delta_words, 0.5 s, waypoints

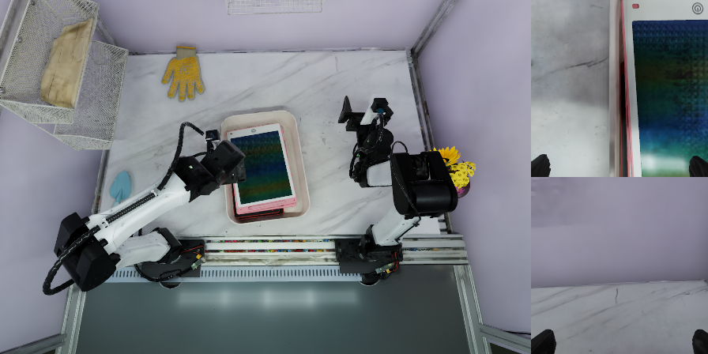R 288 757 481, 0 -1 100, 100 6 0, 95. L -135 795 274, 3 90 44, 99 -9 11, 96. Camera 911, -1 95 30, 100 1 0

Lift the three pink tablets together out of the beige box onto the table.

L left 1 down 11 near 1 ccw 1
